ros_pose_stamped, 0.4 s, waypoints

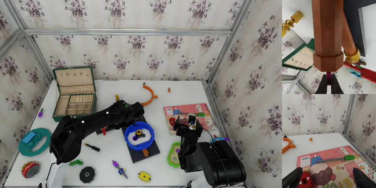R 347 -324 114, 96 -24 -12, -24 -97 2, 89. L 367 93 117, 53 55 -65, -84 22 -50, 6. Camera -113 -62 867, 65 -1 -76, 0 -100 2
right_pose: {position: {x: 0.3472, y: -0.3239, z: 0.1144}, orientation: {x: 0.743, y: -0.084, z: 0.659, w: 0.088}}
right_gripper: {position: 0.0890}
left_pose: {position: {x: 0.3665, y: 0.0926, z: 0.1174}, orientation: {x: -0.623, y: 0.659, z: 0.020, w: 0.421}}
left_gripper: {position: 0.0062}

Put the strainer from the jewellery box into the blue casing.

right_pose: {position: {x: 0.3471, y: -0.3239, z: 0.1144}, orientation: {x: 0.742, y: -0.084, z: 0.659, w: 0.088}}
left_pose: {position: {x: 0.3676, y: 0.0894, z: 0.1135}, orientation: {x: -0.625, y: 0.659, z: 0.016, w: 0.418}}
left_gripper: {position: 0.0000}
